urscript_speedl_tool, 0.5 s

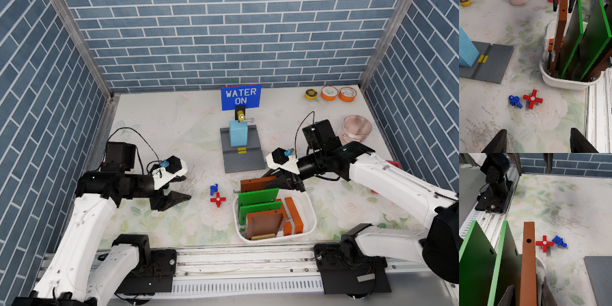R 92 650 351, -87 47 -12, -13 0 99, 23. L -140 644 332, 78 57 25, 30 1 -95, 60. Camera 836, -2 82 57, 100 2 0

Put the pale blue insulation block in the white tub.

speedl(in_tool([0.001, -0.026, -0.042, 0.10, -0.04, 0.07]), a=5) # right
rq_move(197) # right
speedl(in_tool([0.000, 0.000, 0.000, 0.00, 0.00, 0.00]), a=5) # left
rq_move(90) # left
